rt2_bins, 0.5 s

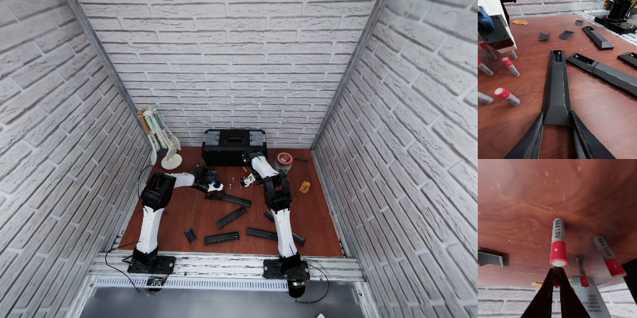R 445 -222 39, 7 -34 -94, 97 25 -2, 9. L 358 18 12, -20 -85 -48, -97 23 -1, 40. Camera -112 -102 932, 63 2 -77, 3 -100 -1

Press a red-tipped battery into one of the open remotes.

0 128 128 138 128 128 128 255 128 128 132 128 128 128 174
